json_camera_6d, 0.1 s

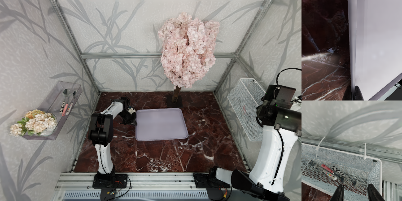R 562 64 545, 81 12 58, 28 78 -55, 31. L -114 179 931, 50 64 58, 87 -37 -33, 4. Camera 890, -1 -64 -77
{"right": {"position": [0.562, 0.064, 0.545], "rotation": [0.516, -0.610, -0.602, 0.281, 0.784, -0.554], "gripper": 0.031}, "left": {"position": [-0.114, 0.179, 0.931], "rotation": [-0.001, -0.671, 0.742, 0.867, -0.370, -0.333], "gripper": 0.004}}

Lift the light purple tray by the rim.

{"right": {"position": [0.562, 0.063, 0.545], "rotation": [0.516, -0.610, -0.602, 0.281, 0.784, -0.554], "gripper": 0.032}, "left": {"position": [-0.114, 0.180, 0.933], "rotation": [-0.002, -0.674, 0.739, 0.864, -0.373, -0.339], "gripper": 0.000}}
